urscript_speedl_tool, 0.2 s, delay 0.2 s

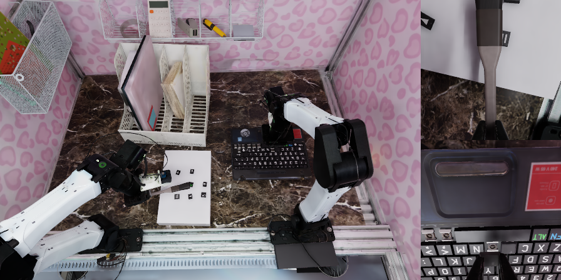R 210 813 444, 2 100 2, 100 -2 0, 15. L -217 784 252, 25 97 4, 24 -2 -97, 10. Camera 875, -2 87 50, 100 2 0

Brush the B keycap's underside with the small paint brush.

speedl(in_tool([0.002, 0.001, 0.002, 0.00, 0.00, 0.00]), a=5) # right
rq_move(227) # right
speedl(in_tool([0.000, 0.000, 0.000, 0.00, 0.00, 0.00]), a=5) # left
rq_move(255) # left
